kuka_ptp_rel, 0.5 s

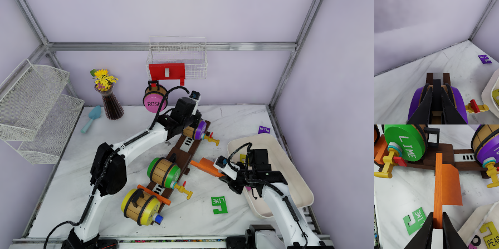R joints 0 57 36 -39 -36 -54, 230 -202 123, 39 58 -71, 87 -48 9, 14. L joints -41 132 120 -21 -13 -7, 507 -99 195, 75 -38 -53, -46 -89 -1, 14. Camera -126 -55 884, 64 -1 -77, -2 -100 0

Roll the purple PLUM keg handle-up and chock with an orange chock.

R: GRIP(0.0)
L: PTP_REL {A1 0.38, A2 3.72, A3 5.12, A4 -0.41, A5 0.35, A6 0.52}
L: GRIP(12.6)
